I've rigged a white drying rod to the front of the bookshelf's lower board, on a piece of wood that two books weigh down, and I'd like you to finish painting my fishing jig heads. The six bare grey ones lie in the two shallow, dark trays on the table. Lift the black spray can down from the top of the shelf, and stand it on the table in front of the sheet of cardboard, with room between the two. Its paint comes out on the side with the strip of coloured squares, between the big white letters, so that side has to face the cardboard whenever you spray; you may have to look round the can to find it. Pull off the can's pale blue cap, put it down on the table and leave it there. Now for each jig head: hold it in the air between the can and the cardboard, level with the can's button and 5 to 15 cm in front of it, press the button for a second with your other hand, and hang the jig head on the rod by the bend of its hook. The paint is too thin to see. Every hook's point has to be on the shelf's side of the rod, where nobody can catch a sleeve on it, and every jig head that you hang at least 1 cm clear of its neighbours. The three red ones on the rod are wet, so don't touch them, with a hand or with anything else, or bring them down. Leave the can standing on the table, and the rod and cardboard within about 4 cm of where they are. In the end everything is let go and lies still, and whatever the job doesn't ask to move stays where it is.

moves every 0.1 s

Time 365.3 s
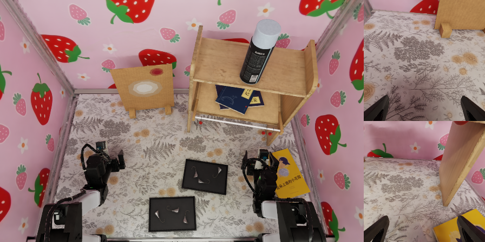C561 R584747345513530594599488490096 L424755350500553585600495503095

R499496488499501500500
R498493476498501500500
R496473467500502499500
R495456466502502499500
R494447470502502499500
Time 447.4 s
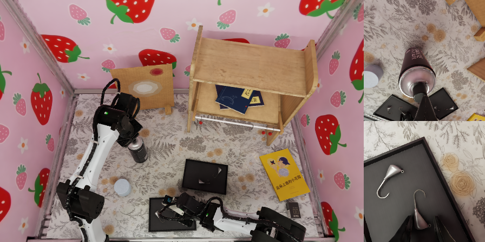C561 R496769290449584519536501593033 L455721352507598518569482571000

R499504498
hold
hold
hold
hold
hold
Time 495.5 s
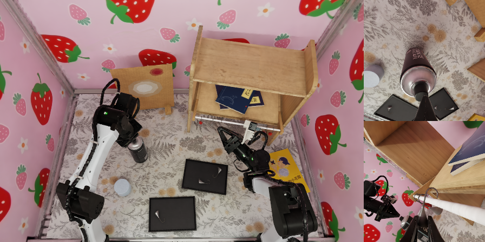C561 R539713358432487572541575552016 L454720351506598518568482571000

R496501493
R496501495
R496500496
R497500496
R497500497
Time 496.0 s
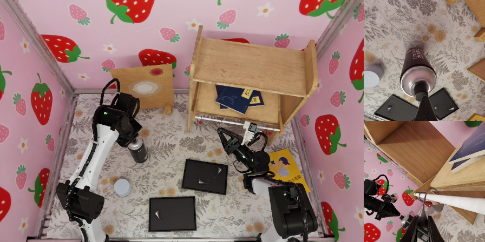C561 R539714357432487572541574553016 L454720351506598518568482571000

R497500497
R499499498
hold
hold
hold
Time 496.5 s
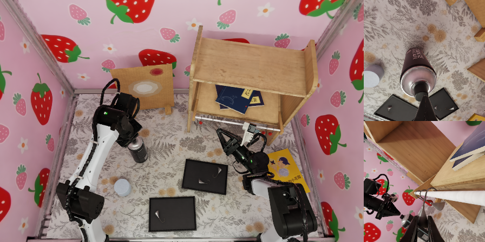C561 R538714356432487572541575553016 L454720351506598518568482571000

hold
hold
hold
hold
hold
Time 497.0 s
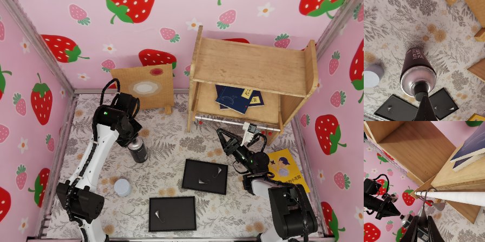C561 R538714356432486572541574553016 L454720351506598518568482571000

hold
hold
hold
R500499501500500500530
R500499501500500500530
R501499495500500500523
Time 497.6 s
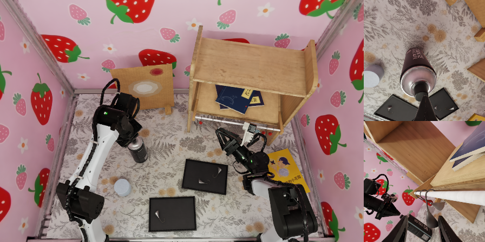C561 R538714356432487572541574552044 L454720351506598518568482571000

R502499489
R504503480
R505506475
R504512472500498495500
R502514470501495492500
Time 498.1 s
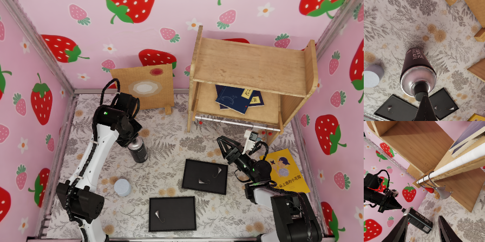C561 R539716348432489572543575551044 L454720351506598518568482571000

R496518475502491485500
R491526479500488480500
R488532484499485477500
R486535484498483476500
R486535485499482476500
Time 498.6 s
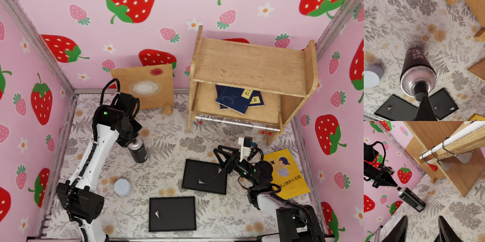C561 R536724340421505562551562559044 L454720351506598518568482571000

R487531485500481476500
R488530484501480476500
R488530482501480476500
R488531480501480477488
R489532477500480477488
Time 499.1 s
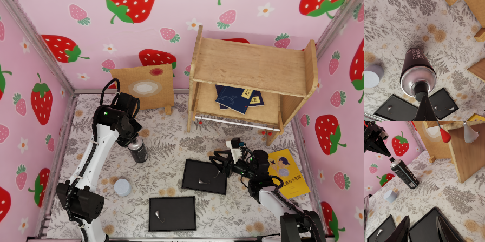C561 R532733336416528546554544572036 L454720351506598518568482571000

R488531476500480477493
R488529476500481477500
R489527478500482477500
R491528480499483476500
R493528482498484476500
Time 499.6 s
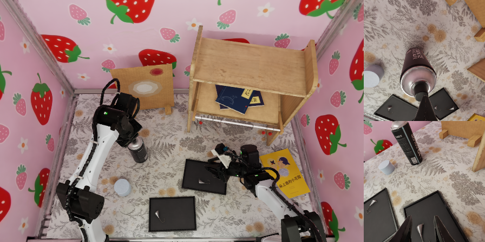C561 R527740329419551529547526585033 L454720351506598518568482571000

R495530482497484476500
R497533482495485475500
R498532482495485475500
R498529483495484475500
R499527484495484475500
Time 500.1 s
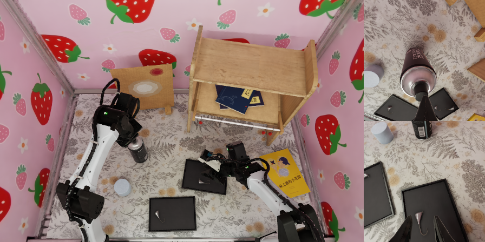C561 R524747325433572516535512593033 L454720351506598518568482571000

R500525485495484475500
R501524484496484475500
R502523484496484475500
R503522485496484475500
R503521487496485476500
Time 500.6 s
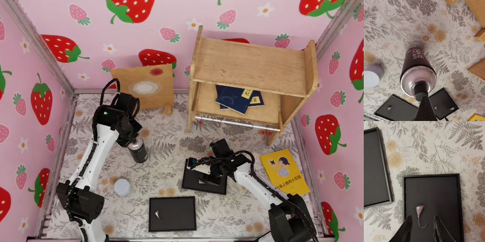C561 R522752322454589506516502599033 L454720351506598518568482571000

R504520489497485476500
R503519489497488481500
R503518490496491485500
R503518491495493488500
R501516493495494490500
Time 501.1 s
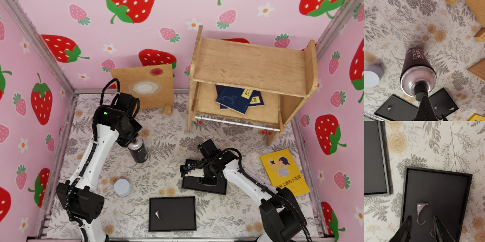C561 R521756321471596502501498600033 L454720351506598518568482571000

R498515493495495492500
R498512493495496494500
R500510494495498495500
R501509494495499496500
R501508494494500497500
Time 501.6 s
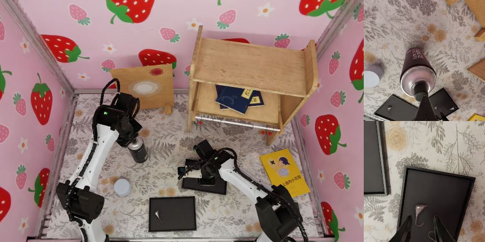C561 R520757321475597503497496600033 L454720351506598518568482571000

R501508494494500498500
R501508494494500498500
R501507494495500498500
R500504495496500499500
R499501497
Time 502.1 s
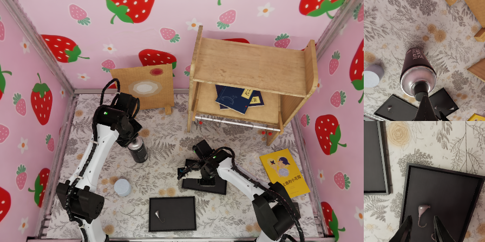C561 R521759320478597499497501600033 L454720351506598518568482571000

R498500498
R498500498
R498500499
hold
hold
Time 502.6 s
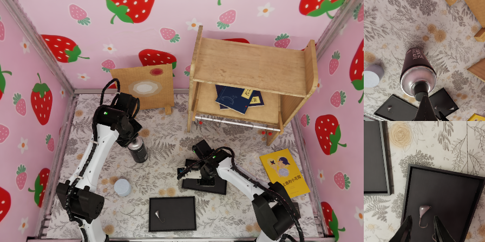C561 R520759319477597498497502600033 L454720351506598518568482571000

hold
hold
R500505502501500501500
R500509504502499502500
R501516505502498502500
R504521504
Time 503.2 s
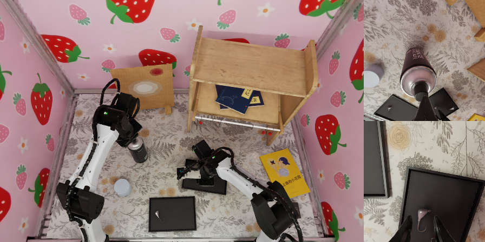C561 R519761320476597498496501600033 L454720351506598518568482571000

R505522503
R506519501
R506515501
R507513500
R507513500500500499500
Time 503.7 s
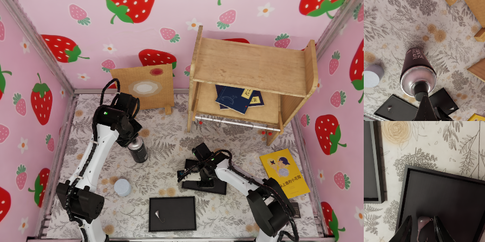C561 R520766319476597498494501600033 L454720351506598518568482571000

R507514499
R508514499
R508511499
R507508499
R507506500
